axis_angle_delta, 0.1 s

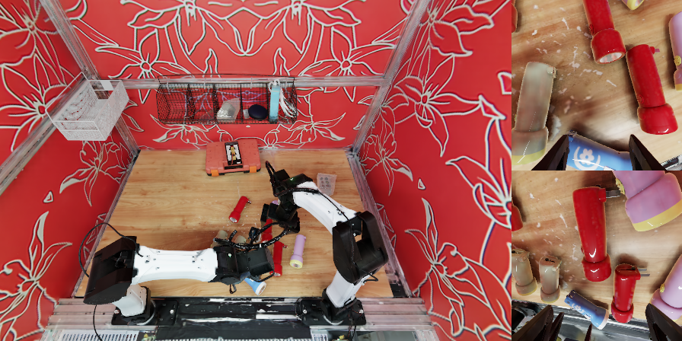R 250 -125 107, -11 28 -95, -22 -94 -25, 91. L 143 -43 78, 45 -21 -87, -33 -94 6, 56. Camera -127 -66 882, 64 1 -77, 0 -100 -1

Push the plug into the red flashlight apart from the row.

right position: -0.8 -1.5 -0.4; rotation: -0.50 0.55 0.67 2.8; gripper: 9.1
left position: -0.4 -3.4 0.9; rotation: -0.37 -0.27 0.89 5.7; gripper: 5.7
